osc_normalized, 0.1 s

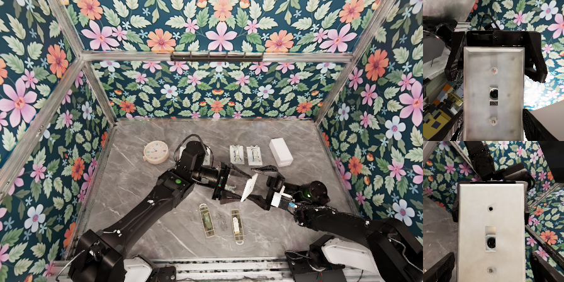R 203 -67 282, 23 95 21, 60 -30 74, 86. L 175 -34 315, -29 -94 -17, 60 -32 73, 66. Camera -108 106 923, 61 -8 -79, -11 -99 2

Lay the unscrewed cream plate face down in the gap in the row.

[-0.010, -0.056, -0.018, -0.002, 0.014, -0.013, -0.89, 0.025, 0.051, -0.007, 0.025, -0.020, 0.004, 0.45]
